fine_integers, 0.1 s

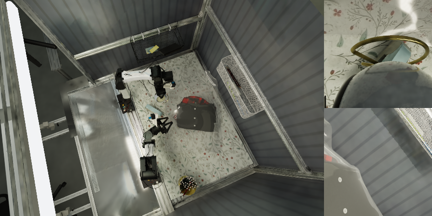R 238 -32 225, 97 21 9, 7 -62 78, 89. L 265 182 209, -2 -31 -95, -14 -94 31, 53. Camera 103 -252 1375, 11 27 -96, 93 -37 0
23808,-3164,22489,15645,9713,18958,8945,26482,18216,20867,28165,-1972,46,5324

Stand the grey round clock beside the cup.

23802,-3171,22461,15644,9716,18956,8838,27839,15077,22684,27440,-999,628,1444
